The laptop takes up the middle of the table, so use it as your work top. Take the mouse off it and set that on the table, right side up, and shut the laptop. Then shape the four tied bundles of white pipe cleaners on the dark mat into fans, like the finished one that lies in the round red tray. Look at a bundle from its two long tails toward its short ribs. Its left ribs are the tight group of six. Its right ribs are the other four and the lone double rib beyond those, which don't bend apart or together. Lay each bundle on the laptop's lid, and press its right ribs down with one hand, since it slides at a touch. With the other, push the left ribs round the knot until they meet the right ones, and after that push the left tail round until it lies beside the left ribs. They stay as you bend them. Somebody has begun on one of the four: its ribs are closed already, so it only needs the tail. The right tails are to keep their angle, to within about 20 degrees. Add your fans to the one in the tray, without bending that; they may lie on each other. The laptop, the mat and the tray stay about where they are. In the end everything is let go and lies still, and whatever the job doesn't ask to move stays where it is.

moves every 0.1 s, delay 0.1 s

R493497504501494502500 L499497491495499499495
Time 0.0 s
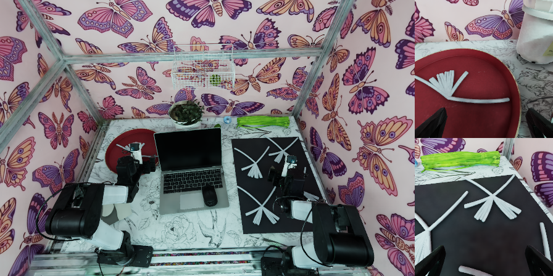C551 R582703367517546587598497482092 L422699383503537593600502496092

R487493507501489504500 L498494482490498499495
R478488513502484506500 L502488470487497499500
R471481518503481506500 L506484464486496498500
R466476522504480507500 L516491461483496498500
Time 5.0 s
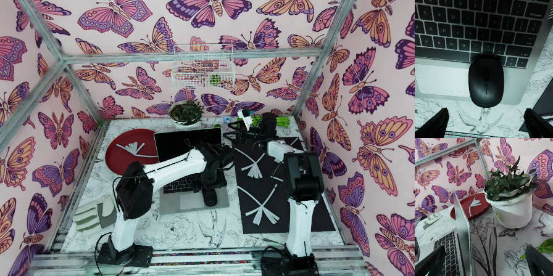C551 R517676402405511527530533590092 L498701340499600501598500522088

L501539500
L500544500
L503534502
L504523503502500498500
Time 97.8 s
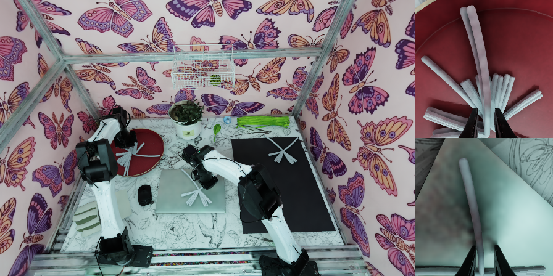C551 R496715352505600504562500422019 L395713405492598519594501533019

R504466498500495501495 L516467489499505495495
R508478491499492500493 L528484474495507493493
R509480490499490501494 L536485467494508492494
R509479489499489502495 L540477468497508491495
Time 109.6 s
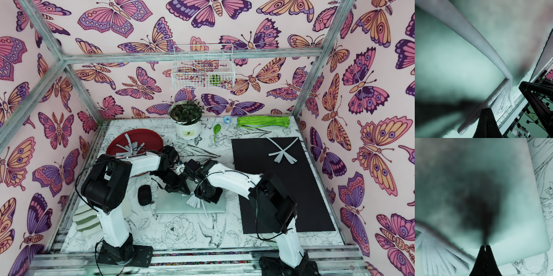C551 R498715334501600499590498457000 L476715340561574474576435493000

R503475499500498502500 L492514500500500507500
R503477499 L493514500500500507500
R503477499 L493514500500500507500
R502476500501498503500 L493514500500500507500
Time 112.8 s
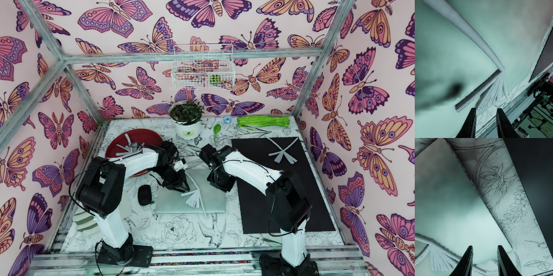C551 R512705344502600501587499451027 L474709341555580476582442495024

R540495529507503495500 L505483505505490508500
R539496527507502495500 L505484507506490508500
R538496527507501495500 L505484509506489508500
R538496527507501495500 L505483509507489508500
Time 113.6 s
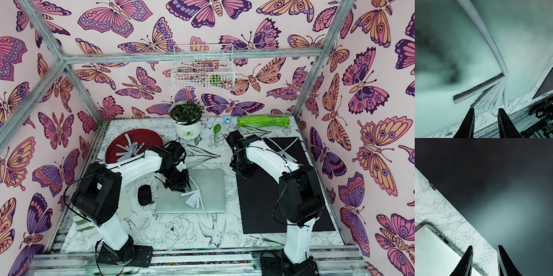C551 R537704360509599508581497442027 L475708341540590486591460508027

R536496532507502495500 L507479514509488507500
R536497534507502494500 L507480514509488507500
R537501534507502494500 L507479514509488507500
R537505534505502493500 L507480514509489507500
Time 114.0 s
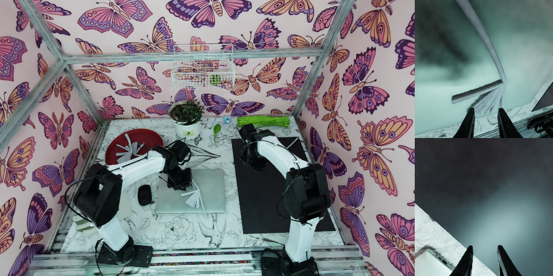C551 R549702368512598513578499438027 L477708343533594493594469515027

R537506533505502494500 L506481513508488507500
R537505534505502494500 L505483512508488508500
R537505534506502494500 L505486511507488508500
R538504534506502494500 L504489510506488509500
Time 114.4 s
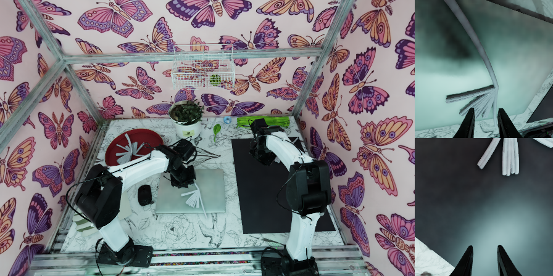C551 R561703376515598516575499434027 L479705346526596501594474522027

R538505534506503494500 L504491510505488510500
R538505534505503493500 L503493510505488510500
R538506535505503493500 L503493509505488510500
R538506534505503493500 L502493509506488510500
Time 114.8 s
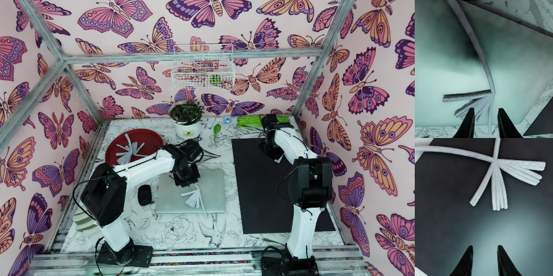C551 R573703385520596519572499430027 L480705348517598506594482530027

R538507533505503494500 L502492509506488510500
R539507533505503494500 L502493509506488510500
R539507533505503494500 L501493509506489510500
R535507530504503494500 L501493508506489509500
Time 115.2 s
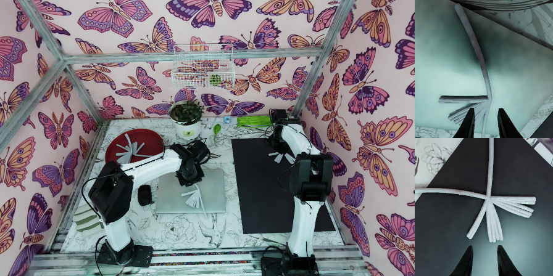C551 R585704394523595522568500427027 L482706350507599511592489538027

R527507524503502494500 L500492506505491507500
R523507520503502495500 L499492505505492507500
R520507516502502495500 L499492505505492507500
R518508516502502495500 L500492505505493506500
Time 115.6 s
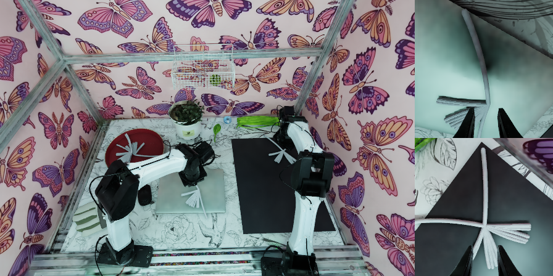C551 R593704400527593524566501424027 L482707351500599513589494545027

R516508514502502495500 L500492504504494506500
R512508510501501496500 L499491504504496504500
R512507510501501496500 L499490504504496504500
R512506511502502496500 L499491503504496505500
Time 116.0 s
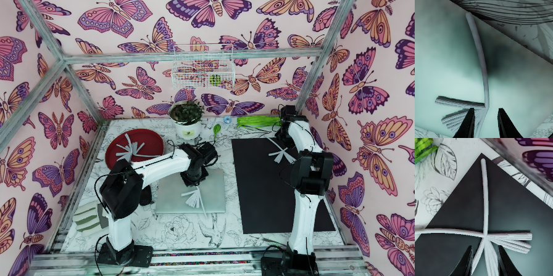C551 R596705403529593525565501424027 L482707351495599515587497549027

R513507511502502496500 L500491503504495505500
R513508510502503496500 L501491503504495505500
R513508511502503496500 L500491503504495505500
R511507510502502496500 L499491503503496504500
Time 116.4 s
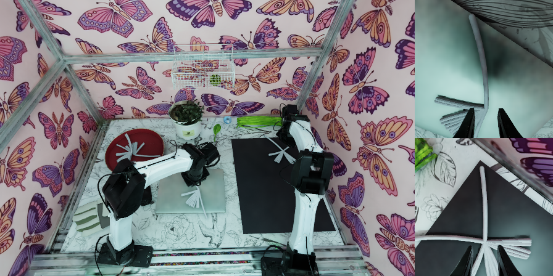C551 R598705404530592526564501423027 L483707352492598516586499552027

R508507509501502496500 L499491502503497504500
R506507507501501497500 L498491502503498503500
R505507507501501497500 L499490502503499503500
R505508505 L500492501503500502500
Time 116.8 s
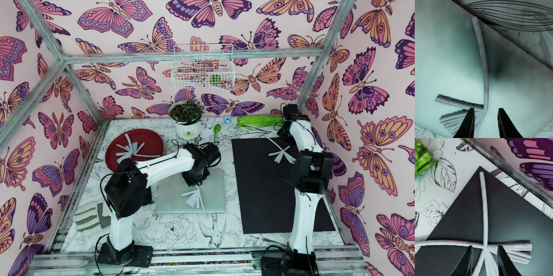C551 R600705405531591526563501423027 L483707352489598516584501554027

R505508505 L499494501
R504506505 L499497500
R503503505 L499497500
R502499504 L500498500
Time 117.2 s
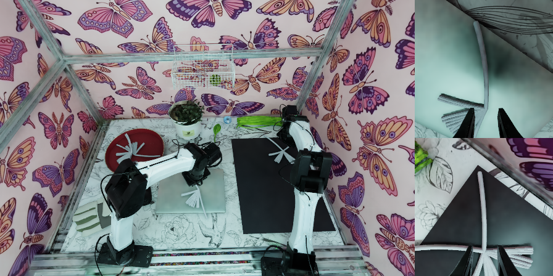C551 R600707406532591525563499422027 L482706352487597518584502554027

R502496503 L501498501
R500497502 L501498501
R500498501 L501498501
L501498501
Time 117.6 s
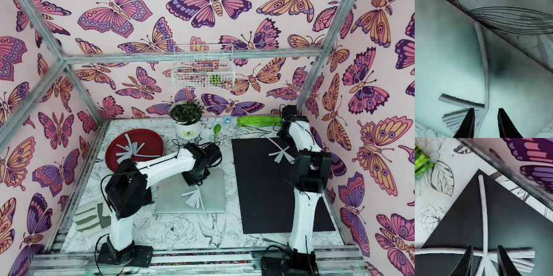C551 R601707407533591526563500422027 L482706352486597518584502554027

L501498501
L501498501
L501498501
L501498501
L501498501
L501498500
L501498501
hold
R499515499 L501513500
R500529499 L501528499
R500530499 L500529498
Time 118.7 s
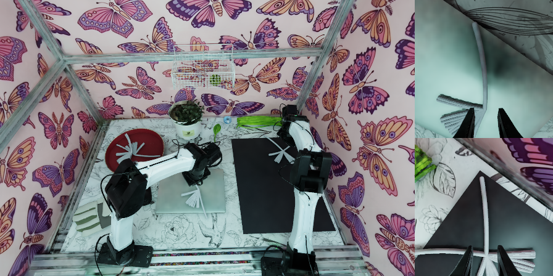C551 R601708407534590527562500422027 L483706353488597519584500554027

R500530499 L498533496
R500527502 L500533498
R500525501 L499533497
R500523500 L497531496497501502500
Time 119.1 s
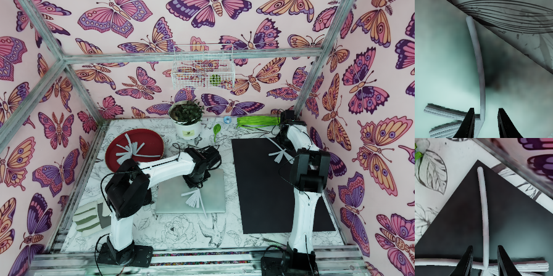C551 R601715407533590526562500422027 L483712353490597521584497554027

R500517500500500500495 L497526496496501503495
R500512500500500500495 L496523494496501503495
R500509499499500500493 L495521494496501504493
R500509497499500500493 L494520493495501504493
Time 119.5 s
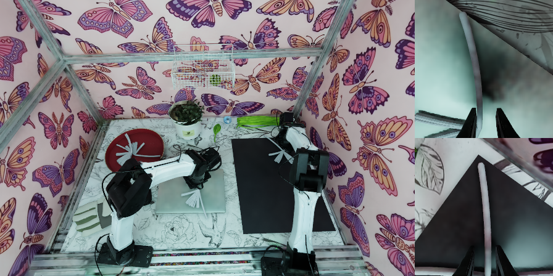C551 R601718407534590527562501422022 L484714354491597522584495554021

R500509497498500500493 L493520492495501504493
R500509497499500500493 L493520492495500504493
R500508497498500500494 L494518492495500504494
R500507497499500501495 L494515493496500503495
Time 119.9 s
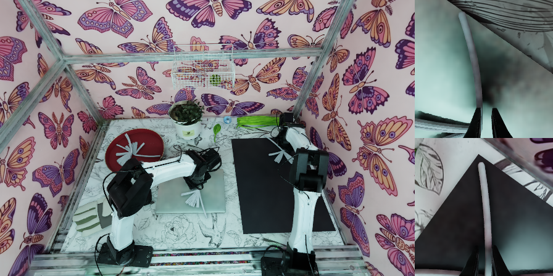C551 R601719408534590528562501422012 L484715354491597522584496553011

R498506496498500501495 L495515494496500503495
R498506496498500501495 L496515494496500503495
R498506495497500502495 L496515494496500502500
R498506494497500502500 L496514494496500502500
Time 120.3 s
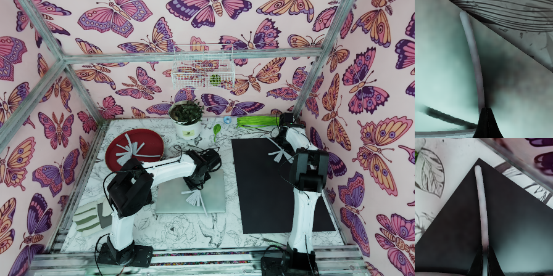C551 R601718408535589529562501422004 L483716353490597521585497553000

R498506494497500502500 L497509494497500501500
R498506495497500502500 L497509494497500501500
R498494494497500502506 L497496494497500501500
R498481494497500502500 L496484494497500501500
R498463495 L496467494497500501500
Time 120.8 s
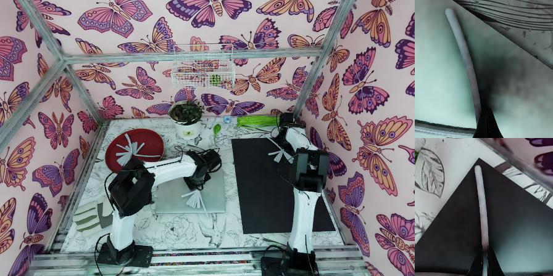C551 R601719407534590528562500422004 L483717353489597521585498553000

R499447498 L497450495
R500451504503500499500 L500452499
R501463505504500499500 L500462500
R500477502503500499500 L497474497
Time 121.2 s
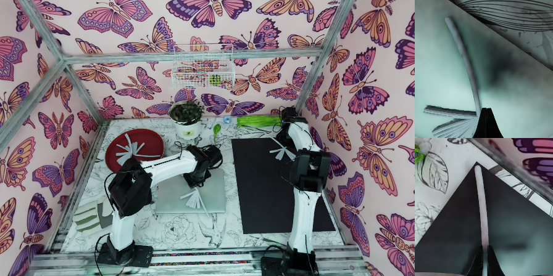C551 R601711406532592523563498422004 L483710352487598517585502553000

R501478505505500499500 L498478498
R501476509506500498500 L501478501502500497500
R501476510507500498500 L502478502503500497500
R502476510507500498500 L503480503503500497500
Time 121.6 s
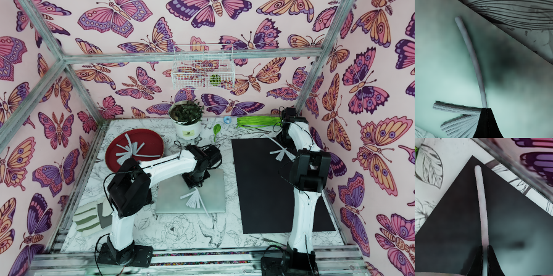C551 R600711404532593521563496422004 L482709351485598516585504553000

R503479508506501498500 L503485503503500497500
R503481507506501498500 L501493501
R502483506505501498500
R502487504504501498500 L500502500
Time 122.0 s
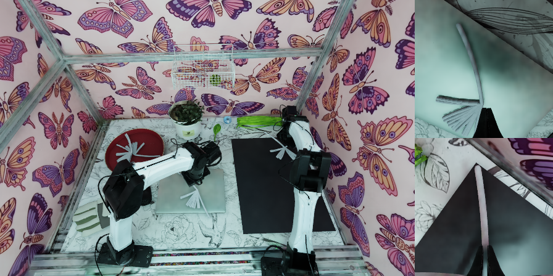C551 R601708406532592523563498422004 L483703352488598518585500553000

R502492503503501499500 L500503500
R502497502 L500503500
L500502500
L500502500
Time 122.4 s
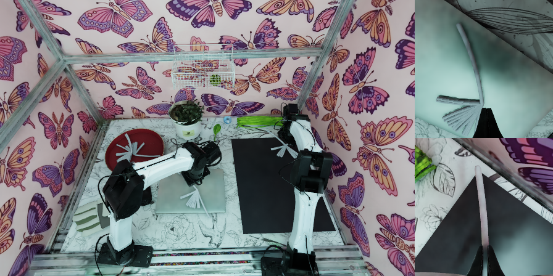C551 R601705406533591526562500422004 L483703352488598518585500553000

L500502500
L500502500
L500502500
R500502499 L500502500
R500502499 L500502500
L500502500
L500502500
L500502500
R500502499 L499504501500498500525
L498505501500496500525
L496508500499494501530
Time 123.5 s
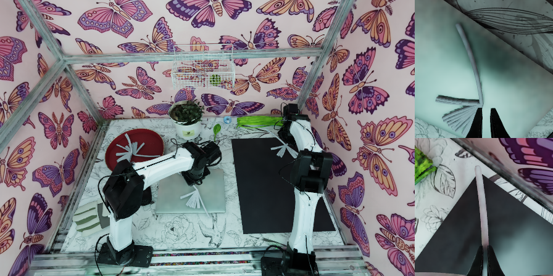C551 R601705407533591527562500422004 L483703352489598519585500553016

L493510500499492501516
L492512499499491501508
L492513499499491501500
L493511500499490501500
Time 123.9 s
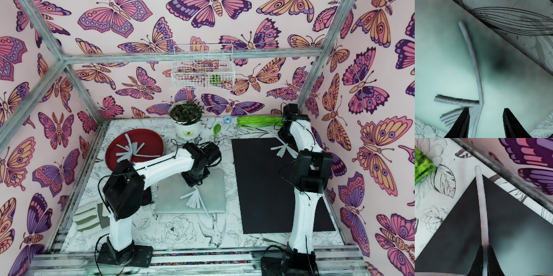C551 R601705407533591527562500422004 L482705351488598518582499557039

L494509502499490501500
L495519502499492501500
L495529502499494501500
L495535502499496502500
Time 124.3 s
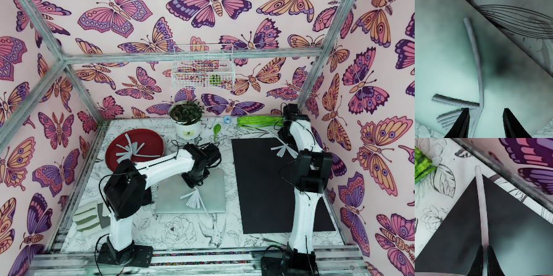C551 R601705407533591526562500422004 L482707351487598517578499562039

L496535503499497501500
L497527505500497500500
L498519505501497500500
L498512504501497500495
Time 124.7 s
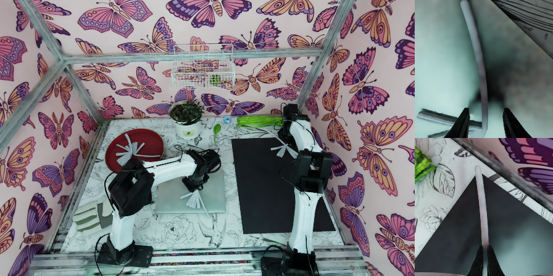C551 R601705406533591526562500422004 L481716351486598516578501563039

L497508503500497500495
L497508503500497500493
L497508502500498500493
L497508502500498500493
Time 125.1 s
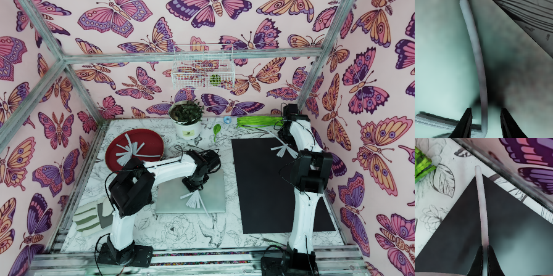C551 R601705406533591526562500422004 L481717351486598516577501563031

L497508502500498500493
L497508502500498500493
L497508502500498500493
L498508502500498500493
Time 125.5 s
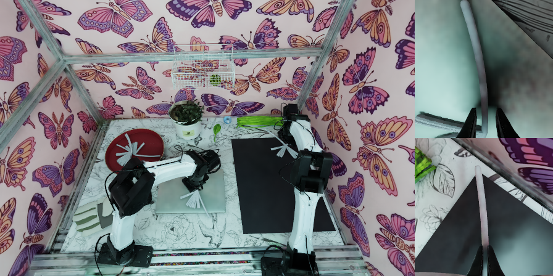C551 R601705406533591526562500422004 L481717351485598516577501563021

L498508502499498500493
L498508502499498500493
L498508502499498500494
L499508501499498500495
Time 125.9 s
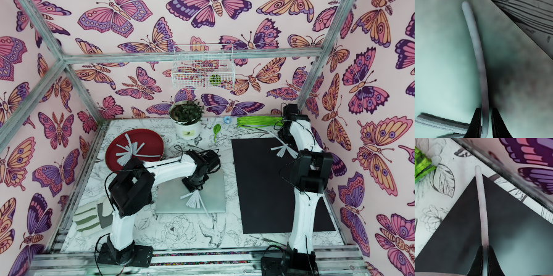C551 R601705406533591526562500422004 L481717351485597517577501564011

L499508502499498500495
L499508502499498500495
L500508502
L500508502
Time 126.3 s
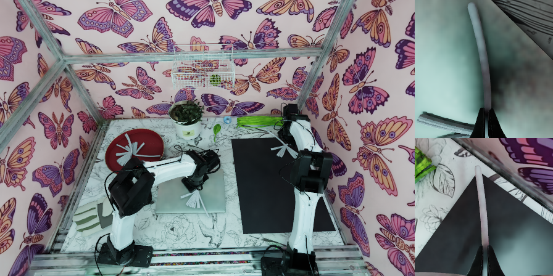C551 R601705406533591526562500422004 L480716351485597517577501564004

L500507501
L500495501499499499506
L500483501
L500466501
L500449501
L499454499
L496466495
L493477492
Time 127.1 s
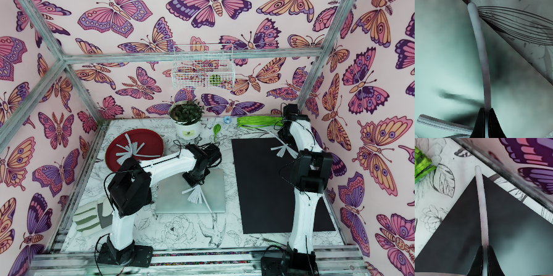C551 R601705406533591526562500422004 L482709353486597517576499565004

L494481493
L497481496
L498481496
L499482498
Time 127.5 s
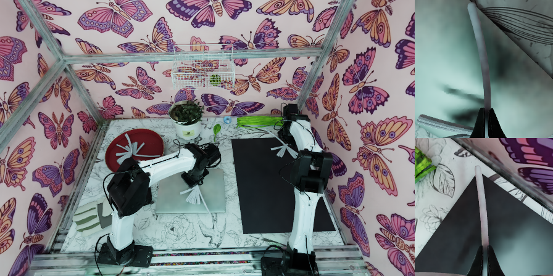C551 R601705406533591526562500422004 L481708352484598515576502565004

L500487499
L500494500
hold
L500503500
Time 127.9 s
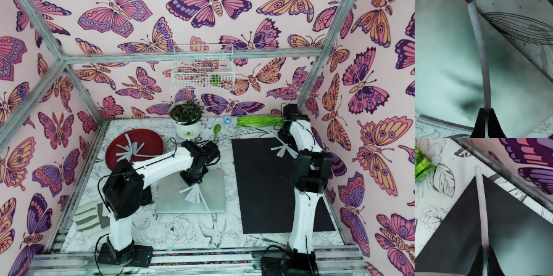C551 R601705406533591526562500422004 L480703352486598516576500565004

L501503500
L501503501
L501503501
L501502501
L501502501
L501502501
L500502501
L500503500
L500503500
R487500493 L492503508500501501500
R473500487 L484503515500503501500
R463498482 L477503521500504501500
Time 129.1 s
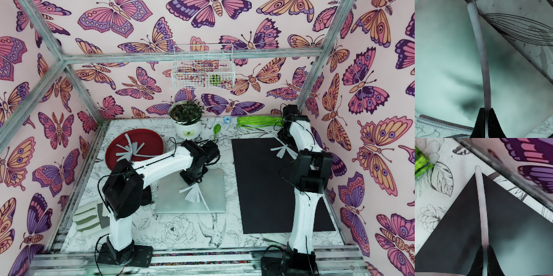C551 R600707405533591524562499421004 L480703353486598516576500565004

R456488486504500499500 L474503522500506501500
R457483488506500498500 L475504520500508501500
R462484487506502498500 L476504518500509501500
R465487486505503498500 L476502518500510501500
